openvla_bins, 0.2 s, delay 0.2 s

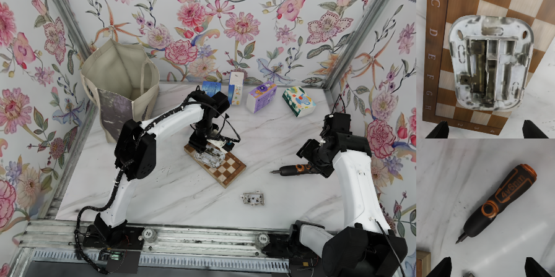R 344 76 792, 7 24 97, 74 63 -21, 68. L -16 24 909, -1 53 85, -48 74 -47, 68. Camera 859, 0 -55 -83

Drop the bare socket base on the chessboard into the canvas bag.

128 128 128 128 128 128 184 129 128 128 128 128 128 184
